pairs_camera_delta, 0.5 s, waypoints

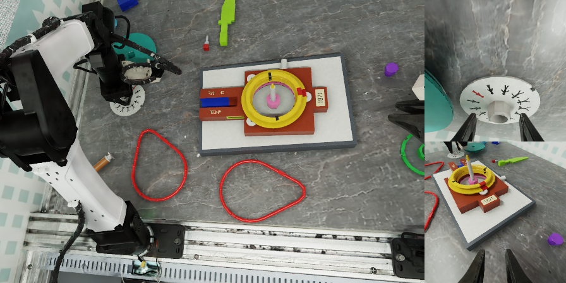R 346 -53 590, -61 -29 74, 57 -81 16, 24. L -227 -126 824, 2 33 94, 22 92 -33, 45. Camera 712, -20 -31 -93

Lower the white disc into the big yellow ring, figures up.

R: position x=+0 y=-1 z=+0 rotation rx=+0.1 ry=+0.0 rz=-0.2 grip=+1 | L: position x=+1 y=+5 z=+12 rotation rx=-1.6 ry=+0.5 rz=+0.4 grip=+1
